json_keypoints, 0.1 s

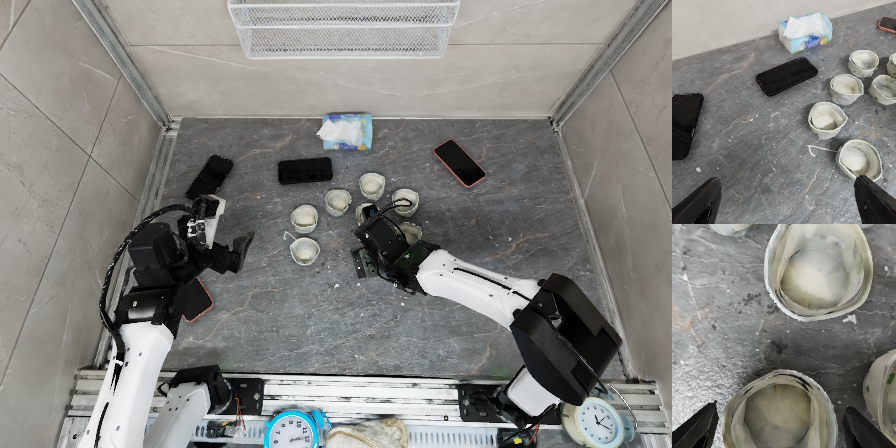R 319 -36 36, 46 17 -87, 34 -94 0, 79. L 313 273 179, 78 -36 -52, -41 -91 1, 91. Camera 23 36 842, 42 3 -91, 2 -100 -2
{"right": {"points": [264.1, -55.4, 140.6, 302.0, 11.1, 35.7, 335.9, -82.2, 35.8]}, "left": {"points": [219.7, 315.7, 241.8, 290.0, 222.4, 179.9, 335.7, 323.2, 179.0]}}

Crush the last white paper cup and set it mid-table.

{"right": {"points": [263.4, -60.8, 168.1, 302.7, 6.8, 64.2, 336.5, -87.3, 64.0]}, "left": {"points": [219.7, 315.7, 241.9, 289.9, 222.3, 180.0, 335.8, 323.4, 178.9]}}
